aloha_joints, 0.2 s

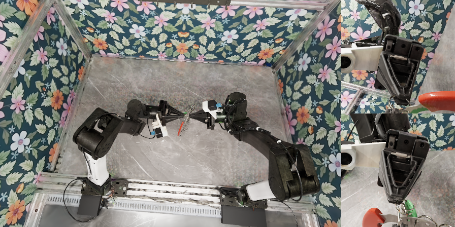R joints 15 94 45 23 -73 -25, 300 -59 194, -1 99 -14, 100 1 -1, 1. L joints -24 115 45 87 68 62, 297 -7 201, -8 -99 9, -23 -7 -97, 2. Camera -2 16 884, 41 2 -91, 7 -100 0
[-0.424, 1.999, 0.784, 1.510, 1.185, 1.074, 0.02, 0.261, 1.636, 0.787, 0.404, -1.278, -0.433, 0.01]

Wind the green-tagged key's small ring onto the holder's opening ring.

[-0.429, 2.019, 0.804, 1.536, 1.198, 1.058, 0.01, 0.262, 1.635, 0.786, 0.401, -1.263, -0.431, 0.00]
